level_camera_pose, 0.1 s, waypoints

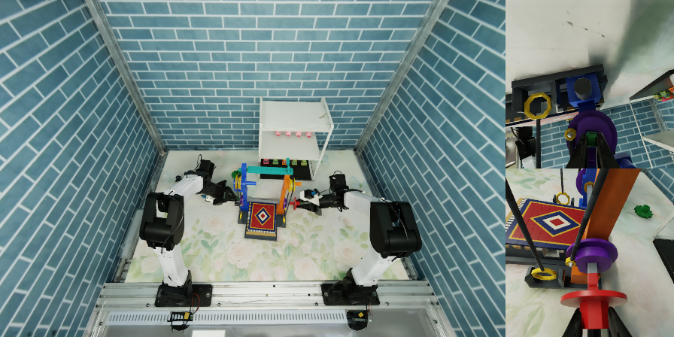R 208 809 459, -86 48 17, 8 -20 98, 23. L -77 804 482, 71 70 7, 8 -18 98, 10. Camera 892, 0 78 63, 100 0 0
R552702365414548517508480598023 L481701370571570507508482598010

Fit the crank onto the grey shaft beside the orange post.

R552702365414548517509480598000 L481701370571570506508483598000
